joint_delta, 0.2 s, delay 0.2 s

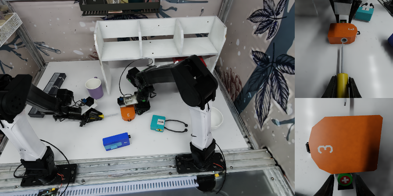R joints 37 110 72 -45 -7 -58, 283 -64 24, 2 19 -98, 99 11 4, 34. L joints -5 101 32 1 59 65, 261 136 23, 11 -87 -48, -99 -13 2, 19. Camera -227 -69 712, 65 -5 -76, -8 -100 -1

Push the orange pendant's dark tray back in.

R463476495486462462499 L469515517538481455481
